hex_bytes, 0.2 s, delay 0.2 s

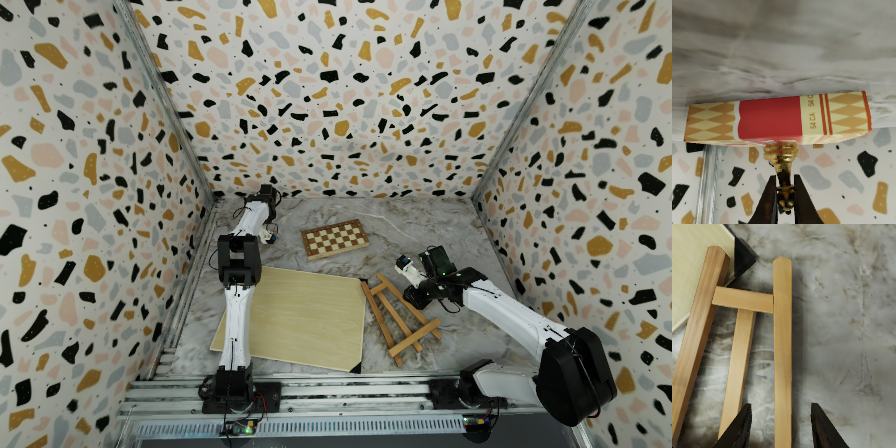R 246 798 381, -26 91 32, 77 0 64, 42. L -346 834 656, -71 68 16, -24 -2 -97, 11. Camera 888, 2 77 63, 100 -2 0

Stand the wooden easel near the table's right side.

7F880281E8008008009017F18017DA8028057F88E3
